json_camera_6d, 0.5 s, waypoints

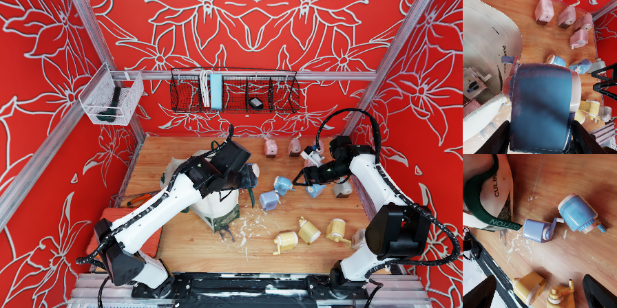R 272 107 816, -62 41 67, 75 4 66, 90. L 43 83 716, 41 13 90, 90 -22 -38, 62. Camera 880, 0 -65 -76
{"right": {"position": [0.272, 0.107, 0.816], "rotation": [-0.240, -0.913, 0.330, 0.746, 0.045, 0.665], "gripper": 0.090}, "left": {"position": [0.043, 0.083, 0.716], "rotation": [-0.151, -0.967, 0.205, 0.898, -0.221, -0.379], "gripper": 0.062}}

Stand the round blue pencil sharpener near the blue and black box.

{"right": {"position": [0.231, 0.140, 0.764], "rotation": [-0.319, -0.933, 0.166, 0.523, -0.027, 0.852], "gripper": 0.091}, "left": {"position": [0.089, 0.090, 0.710], "rotation": [-0.109, -0.952, -0.286, 0.872, 0.046, -0.488], "gripper": 0.022}}
